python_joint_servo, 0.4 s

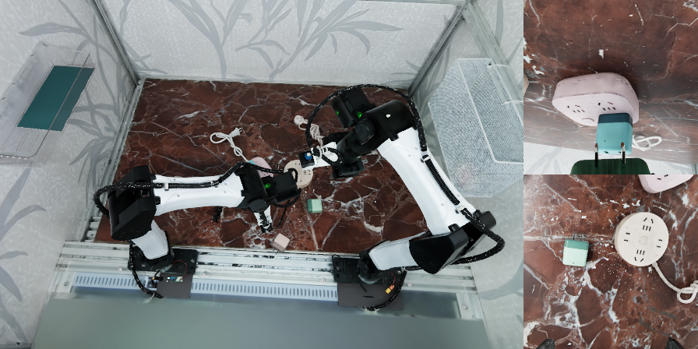R joints 31 80 91 -87 -7 -76, 219 -155 256, 15 22 -96, 94 26 21, 63. L joints -68 93 67 -51 -33 97, 206 37 120, 57 6 -82, -28 95 -12, 40. Camera -173 9 922, 47 2 -88, 5 -100 1
right.servo_j([0.536, 1.400, 1.596, -1.519, -0.122, -1.320])
right.gripper.move(0.063)
left.servo_j([-1.183, 1.624, 1.172, -0.898, -0.582, 1.686])
left.gripper.move(0.040)

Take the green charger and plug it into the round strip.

right.servo_j([0.604, 1.684, 1.655, -1.458, -0.471, -0.922])
right.gripper.move(0.064)
left.servo_j([-1.402, 1.770, 1.204, -0.790, -1.116, 1.911])
left.gripper.move(0.000)
